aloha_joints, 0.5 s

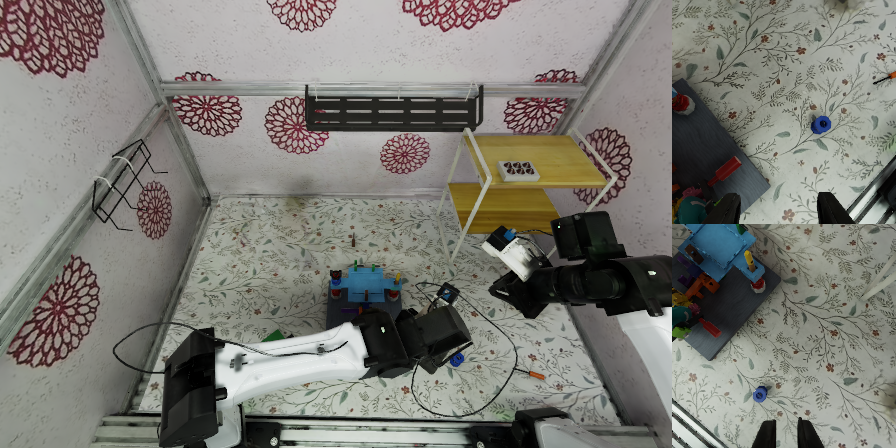R joints 6 65 81 -79 -17 -28, 228 -230 285, 41 32 -86, 62 -78 0, 15. L joints -74 95 80 -39 -17 -27, 168 -101 205, 44 -47 -76, -68 -73 6, 42. Camera -74 76 833, 65 2 -76, 2 -100 -1
[-1.286, 1.657, 1.403, -0.679, -0.291, -0.474, 0.46, 0.105, 1.131, 1.406, -1.385, -0.300, -0.494, 0.17]

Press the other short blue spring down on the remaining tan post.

[-1.330, 1.831, 1.263, -0.272, -0.299, -0.385, 0.46, 0.105, 1.131, 1.406, -1.385, -0.300, -0.494, 0.16]
